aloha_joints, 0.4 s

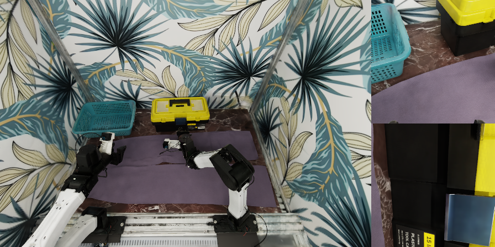R joints 37 109 51 38 22 -80, 438 -52 111, 92 23 -33, 33 4 94, 64. L joints -6 44 32 -12 8 4, 297 245 209, 87 -24 -42, -27 -96 0, 58. Camera -120 -61 891, 63 -2 -77, -1 -100 1
[-0.107, 0.764, 0.550, -0.214, 0.143, 0.068, 0.63, 0.642, 1.903, 0.884, 0.666, 0.386, -1.397, 0.69]

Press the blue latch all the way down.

[-0.107, 0.764, 0.550, -0.214, 0.143, 0.068, 0.62, 0.743, 1.734, 0.708, 0.721, 0.495, -1.397, 0.86]
